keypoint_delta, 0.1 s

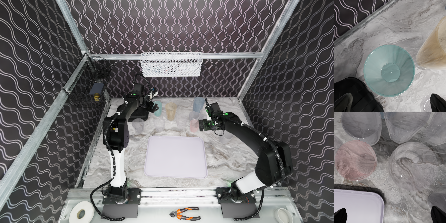R 249 736 482, -1 89 45, 100 -2 7, 93. L -110 733 661, 42 76 49, 76 0 -66, 94. Camera 881, -1 77 63, 100 1 0

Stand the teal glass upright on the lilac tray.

R498490541488489512497493518 L500500500
